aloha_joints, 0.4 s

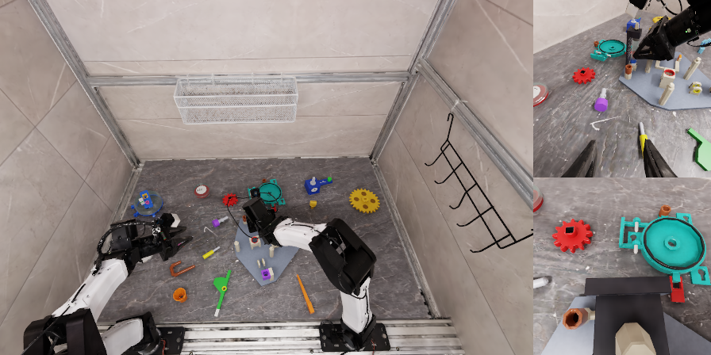R joints 42 111 65 0 21 18, 398 -19 64, 71 17 -68, 26 -97 2, 20. L joints 12 66 29 -12 55 44, 284 220 137, 53 -73 -43, -81 -59 0, 39. Camera -104 -50 896, 64 0 -77, -2 -100 -1
[0.207, 1.161, 0.506, -0.217, 0.951, 0.766, 0.43, 0.740, 1.940, 1.126, 0.003, 0.363, 0.319, 0.22]

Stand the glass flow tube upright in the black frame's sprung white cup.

[0.207, 1.161, 0.506, -0.217, 0.951, 0.766, 0.43, 0.743, 1.932, 1.122, 0.053, 0.375, 0.319, 0.21]
